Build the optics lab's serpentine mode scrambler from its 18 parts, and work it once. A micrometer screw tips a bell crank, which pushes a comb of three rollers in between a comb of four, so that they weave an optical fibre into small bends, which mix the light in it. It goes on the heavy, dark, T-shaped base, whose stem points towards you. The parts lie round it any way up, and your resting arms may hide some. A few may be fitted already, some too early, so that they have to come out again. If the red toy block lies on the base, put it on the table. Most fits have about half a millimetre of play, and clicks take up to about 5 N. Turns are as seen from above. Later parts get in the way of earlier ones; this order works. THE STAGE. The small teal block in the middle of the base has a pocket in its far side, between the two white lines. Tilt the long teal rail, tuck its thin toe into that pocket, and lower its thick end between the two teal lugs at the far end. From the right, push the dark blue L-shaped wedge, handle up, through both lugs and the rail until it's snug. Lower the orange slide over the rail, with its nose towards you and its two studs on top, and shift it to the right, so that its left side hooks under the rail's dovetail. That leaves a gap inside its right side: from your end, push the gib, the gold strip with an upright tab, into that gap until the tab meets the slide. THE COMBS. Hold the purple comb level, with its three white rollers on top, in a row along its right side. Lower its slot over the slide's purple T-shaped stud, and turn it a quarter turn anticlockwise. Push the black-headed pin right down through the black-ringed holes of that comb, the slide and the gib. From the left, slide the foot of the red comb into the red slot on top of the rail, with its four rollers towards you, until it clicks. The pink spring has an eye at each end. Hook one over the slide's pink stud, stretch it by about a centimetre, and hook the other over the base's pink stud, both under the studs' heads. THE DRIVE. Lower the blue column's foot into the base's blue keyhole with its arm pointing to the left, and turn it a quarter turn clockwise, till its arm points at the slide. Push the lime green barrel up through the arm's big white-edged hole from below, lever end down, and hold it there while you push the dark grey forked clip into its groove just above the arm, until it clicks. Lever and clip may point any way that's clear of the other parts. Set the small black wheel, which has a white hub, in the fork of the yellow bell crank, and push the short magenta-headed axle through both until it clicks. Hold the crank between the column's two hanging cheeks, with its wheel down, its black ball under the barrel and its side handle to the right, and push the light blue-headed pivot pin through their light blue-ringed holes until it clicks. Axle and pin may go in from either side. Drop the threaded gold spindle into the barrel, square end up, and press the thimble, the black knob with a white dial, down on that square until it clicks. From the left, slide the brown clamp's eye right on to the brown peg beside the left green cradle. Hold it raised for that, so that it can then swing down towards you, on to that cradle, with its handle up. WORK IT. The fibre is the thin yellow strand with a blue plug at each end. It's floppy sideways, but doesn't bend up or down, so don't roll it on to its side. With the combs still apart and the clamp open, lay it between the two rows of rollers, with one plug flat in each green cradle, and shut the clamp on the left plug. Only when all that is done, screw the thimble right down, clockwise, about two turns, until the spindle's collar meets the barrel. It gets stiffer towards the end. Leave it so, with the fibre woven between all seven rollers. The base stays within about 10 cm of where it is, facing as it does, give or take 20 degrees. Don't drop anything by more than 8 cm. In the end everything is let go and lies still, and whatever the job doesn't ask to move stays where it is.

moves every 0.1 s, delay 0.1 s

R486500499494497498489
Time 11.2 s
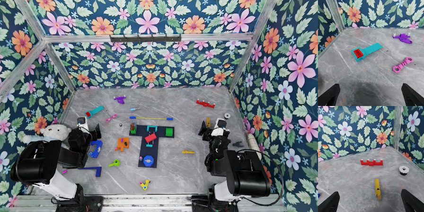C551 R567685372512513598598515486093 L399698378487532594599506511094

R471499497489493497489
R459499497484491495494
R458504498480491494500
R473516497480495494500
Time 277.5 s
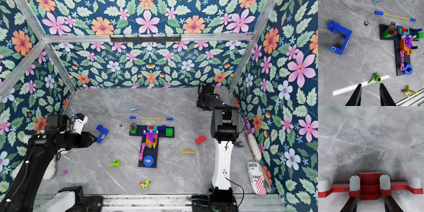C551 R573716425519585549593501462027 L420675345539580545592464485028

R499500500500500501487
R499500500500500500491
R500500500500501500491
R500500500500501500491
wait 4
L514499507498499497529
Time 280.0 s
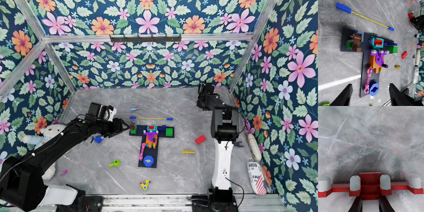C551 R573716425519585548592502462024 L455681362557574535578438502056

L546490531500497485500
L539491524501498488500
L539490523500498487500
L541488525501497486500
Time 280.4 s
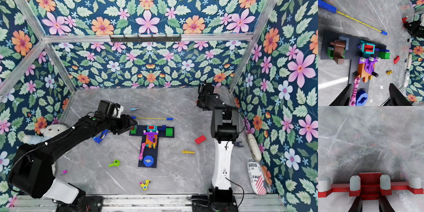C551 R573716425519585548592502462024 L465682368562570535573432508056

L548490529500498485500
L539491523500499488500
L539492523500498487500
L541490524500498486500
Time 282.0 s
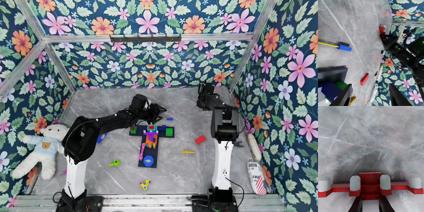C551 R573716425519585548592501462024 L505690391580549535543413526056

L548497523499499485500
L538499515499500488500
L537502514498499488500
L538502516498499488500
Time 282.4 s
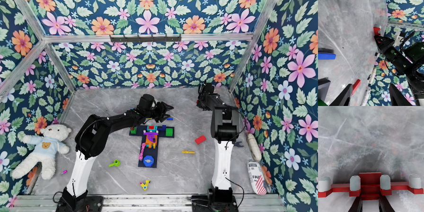C551 R573716425519585548592501462024 L516693397583543535534411530056

L533497515500499489500
L530501511500500490500
L527503508499499491500
R499489500 L522499509501500493500
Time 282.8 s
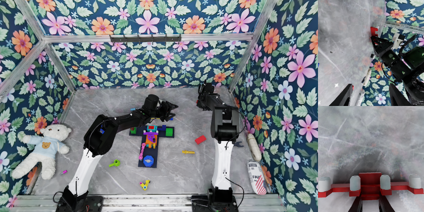C551 R573716425519585548592501462024 L524694401586537536526409532056

R499477500500499500490 L516498505501500495500
R495466503503491499490 L511497501502500496500
R492457506507484498490 L509496501502500497500
R487455507510478496490 L509496501503501497500
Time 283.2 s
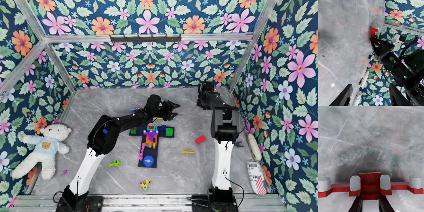C551 R572714425517586548594500466024 L525695402586536536524409534056

R484451508512474496490 L509496501503501497500
R483453509515473495490 L508497501503501497500
R483457510516472494490 L505500500
R483462508516472493490 L503501500
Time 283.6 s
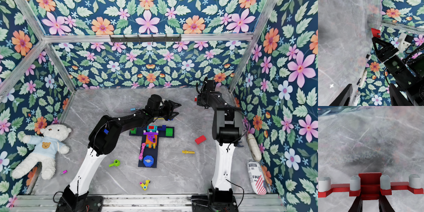C551 R568707425509582556599498487024 L528694402587533536522407531056

R483461508517472492490
R483460507519472491490
R484458507521472491490
R484458506522473490490
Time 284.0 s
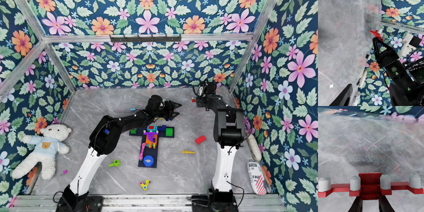C551 R564705425500577564599490511024 L528694402588532536521407531056

R484458505522474490490
R484459503523474489490
R484459502523474489490
R484460500524475488490
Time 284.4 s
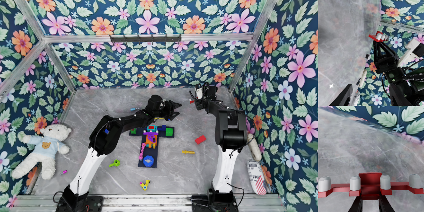C551 R560702423491569572592479532024 L528694402588532536521407531056

R484461499525475487490
R484462496525476487490
R484462495526476487490
R484462494526477486490
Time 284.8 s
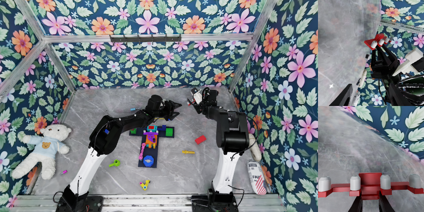C551 R556701420482560578581464546024 L528694402588532536521407531056

R484463493527477486490
R484464491527478485490
R484465489528478485490
R485466487528479485490
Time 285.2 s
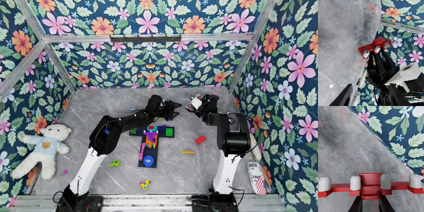C551 R552701416474551582565446554024 L528694402588532536521407531056

R485467485529479484490
R485468484529480484490
R484468482530481484490
R485469483529482485490
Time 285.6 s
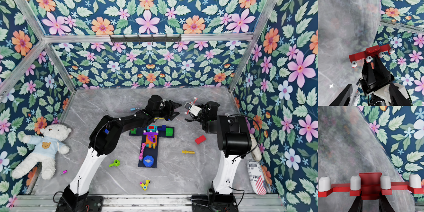C551 R549703410466541585547430553024 L528694402588532536521407531056

R486471484527484486490
R488473487525486488490
R491476490520489491490
R493482491516491493490
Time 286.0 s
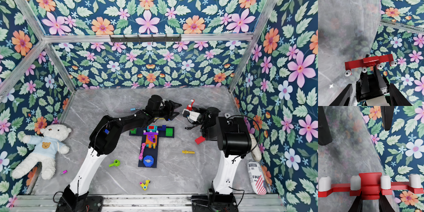C551 R546700406460530587532416544024 L528694402588532536521407531056

R494489491512493494490
R494495490510493495490
R494499489509493495490
R494500488509493496490
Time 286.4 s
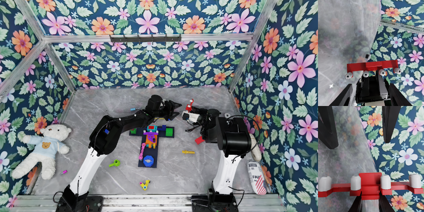C551 R545699405458526587526411539024 L528694402588532536521407531056

R495499489508494496490
R496496491507495497490
R497493493506496498490
R497493494505497499490
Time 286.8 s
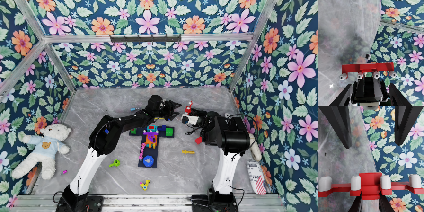C551 R544700403457524587522409536024 L528694402587532536521407531056

R498494494504497500490
R498495494503497500490
R498496494503497500490
R498497495502497500490
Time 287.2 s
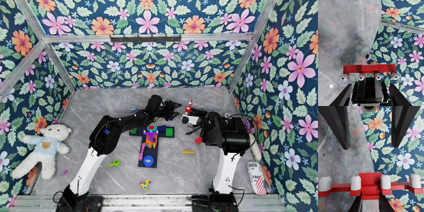C551 R544700403456522587522409535024 L528694402587532536521407531056

R499496497
R499497499
R500498499
hold
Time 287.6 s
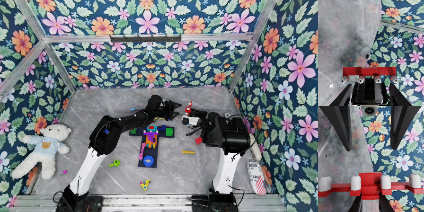C551 R544699402454521586521408534024 L528694402587532536521407531056

hold
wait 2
L504503501500500501500
L509505503499499501500
L513508504
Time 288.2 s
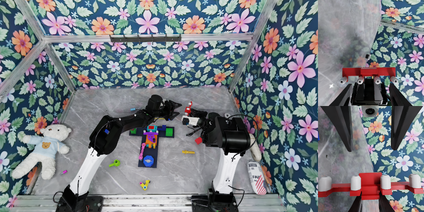C551 R544699402454521586521408534024 L529693403588532536521407530056

L515513504498498502500
L514515503498498502500
L512515504498498502500
L509512505498498502500
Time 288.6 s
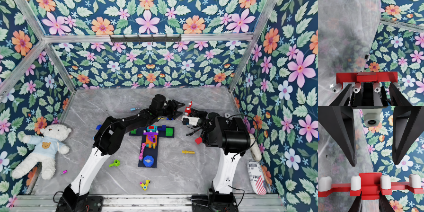C551 R544699402454521586521408534024 L534695404588532535521407530056

L507510506498498502500
L506509505498498502500
L506509503499498501500
L507510502498498501500
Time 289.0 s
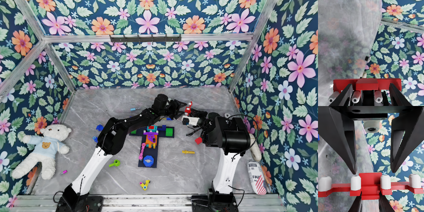C551 R544699402454521586521408534024 L536696405588532536522407530056

L508511503498498501500
L506509502498498501500
L502508501499498501500
L500507501499498502500
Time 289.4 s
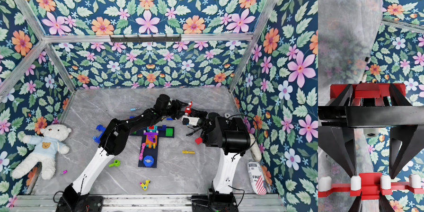C551 R544699402454521586521408534024 L538697406588532535522407531056

L499506501
L500506501
L500505501
L500504501
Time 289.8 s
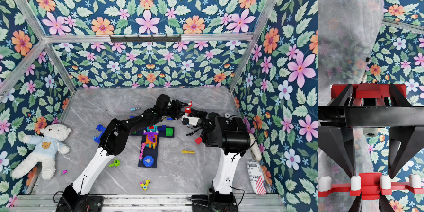C551 R544699402454521586521408534024 L538698406587533536522408531056

L500503500
L500502500
hold
hold
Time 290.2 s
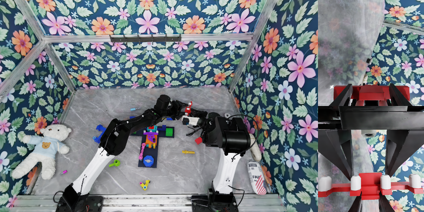C551 R544699402454521586521408534024 L538698406587534537523408532056

L500501500500500500468
L500501500500500500468
L500500500500500500483
L500501499499500500491
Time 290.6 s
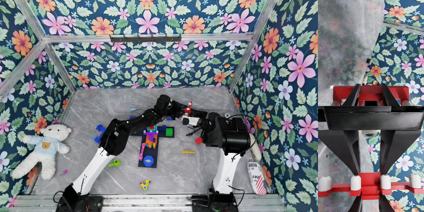C551 R544699402454521586521408534024 L538698406587534537523408532033

L500501499499500500492
L500501499500500500492
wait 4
R500499501501500500515
R500499501501500500515
R500499500501500500511
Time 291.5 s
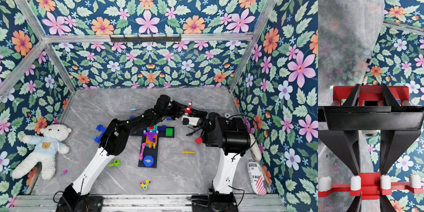C551 R544699402454521586521408534037 L538699406586534537523408532033

hold
L500498501
L500497501
R504500492 L500497502
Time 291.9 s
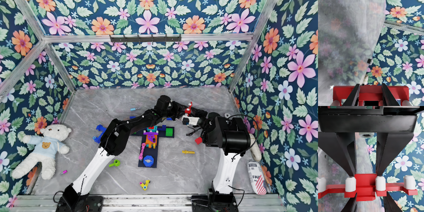C551 R544698402454520586521408533037 L538699406586535537523408532033

R507498486 L500497501
R509497482 L500497501
R505495487 L500497501
R501495489 L500498502
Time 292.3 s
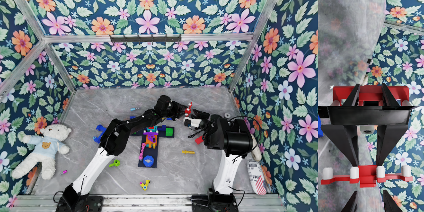C551 R547698398456521587522408533037 L538699406586535537523408532033

R500497489500498500500 L500497501
R500498488 L500497501
R501497489 L500498501
R501498490 L500497501
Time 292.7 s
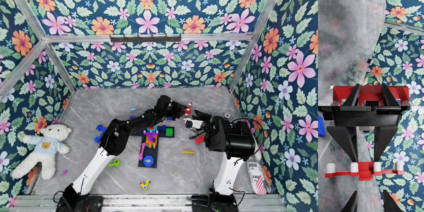C551 R548697395456520588522408532037 L538699406586535537523408532033

R501500489499497500500 L500497501
R500500489499497500500 L500498501
R498501492499497499500 L501498500
R497502495499497499500 L501498500
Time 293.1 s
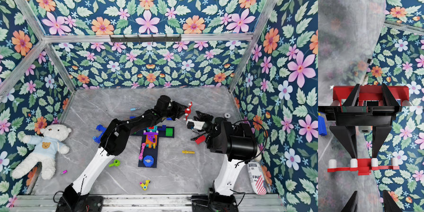C551 R550696393456520588522408532037 L538699406586535537523408532033

R496503496499497500500 L501498501
R496504496498497500500 L500498501
R497504496498498500500 L500498501
R497504497
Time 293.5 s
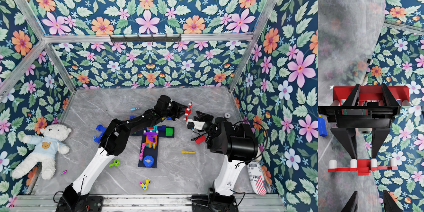C551 R549695393455520587522408532037 L538699406586534537523408532033

R498504497
R498504498
R499503498
hold
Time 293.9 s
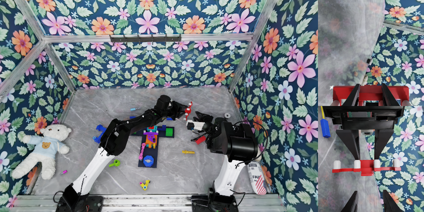C551 R549696392454521586521408534037 L538699406586534537523408532033

hold
hold
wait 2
R500495492495504504500 L493489498501501504490
R500491484489508509500 L485477496502502509490
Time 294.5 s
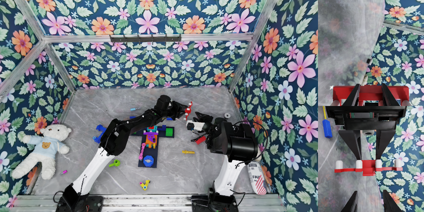C551 R549696391454522586521409535037 L538699406586534537523408532033

R502487479485513513500 L476468492503503516490
R505489480483516515500 L468454488506504521490
R503501486484513513500 L471451491507503517490
R503508484481513514500 L466456490508503519490
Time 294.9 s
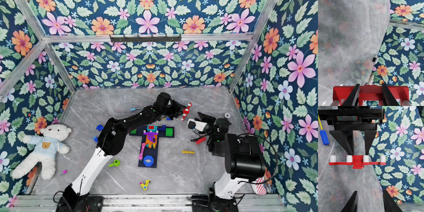C551 R550687385461524589534414538037 L534691404582545535537411528033

R504509482478515515500 L463470488506503523490
R504504476477517516500 L457481485505504528490
R505501475477518517500 L454479483506505530490
R506507473475518518500 L451475482507505530490
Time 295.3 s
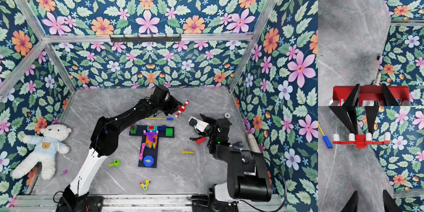C551 R550683379469532589550425544037 L525686401572560535556420521033

R507513472473519518500 L450473481508505530490
R506512472473519518500 L451477480508506530490
R505506473475519518500 L451483478508506530490
R505501475476519518500 L450490478507506531490
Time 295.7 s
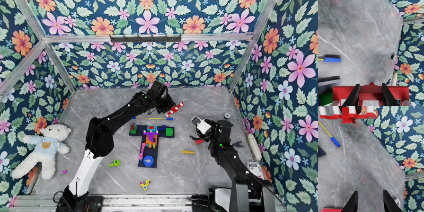C551 R552684370477547585568445548037 L515681397557573537575435512033

R505498474477519517500 L450494477507506531490
R506499473477519517500 L448500477506506531490
R507499472477519517500 L448506477506506532490
R506499471477519517500 L449510477506506532490
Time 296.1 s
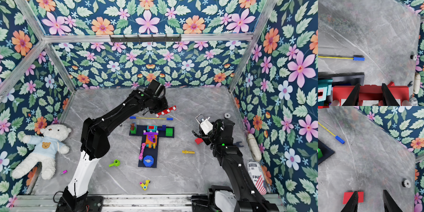C551 R554681362482559579583466544037 L503682394539583540590456504033

R506498470477520517500 L450512477507507532490
R506497470478520516500 L450515478507507531490
R506497470478520516500 L451515480507506530490
R506499478483515512500 L462506487507505522490
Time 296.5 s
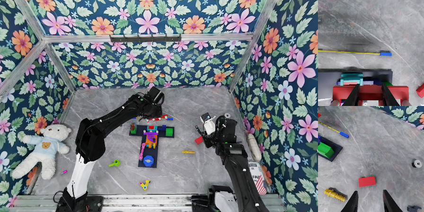C551 R554679354484570569593487535037 L491691388517589542599483497033

R506498479484515511500 L470506492507504517490
R504497479485514511500 L475507494507503513490
R503494482487512510500 L478507493506503511490
R502492482488512511500 L482506494505502508490
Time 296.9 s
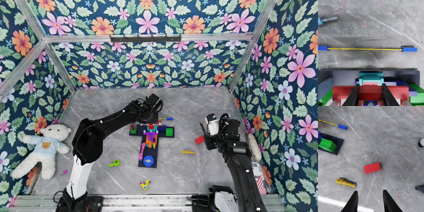C551 R556679348485578560597501523037 L484699386506589544600497493033

R501493481488512511500 L486501496504501505490
R500493482488511511500 L487498497504500503490
R499493487491508508500 L488493497504500502490
R499494489492507507500 L489492497503500503490
